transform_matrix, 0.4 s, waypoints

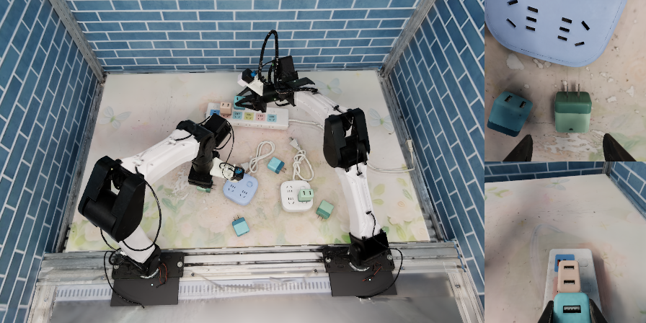R 519 27 106, 11 90 -42, 99 -12 1, 26. L 248 138 73, 3 0 -100, -97 24 -3, 59. Camera -131 50 901, 46 -3 -89, -3 -100 1
right matrix: 0.042 0.993 0.107 0.519 0.418 -0.115 0.901 0.027 0.907 0.007 -0.420 0.106; gripper: 0.026
left matrix: -0.236 -0.971 0.029 0.248 -0.972 0.236 -0.002 0.138 -0.005 -0.029 -1.000 0.073; gripper: 0.059

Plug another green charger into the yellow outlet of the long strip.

right matrix: 0.055 0.993 0.109 0.520 0.425 -0.122 0.897 0.027 0.903 -0.003 -0.429 0.099; gripper: 0.000
left matrix: -0.263 -0.965 0.000 0.244 -0.965 0.263 0.000 0.137 0.000 0.000 -1.000 0.076; gripper: 0.060
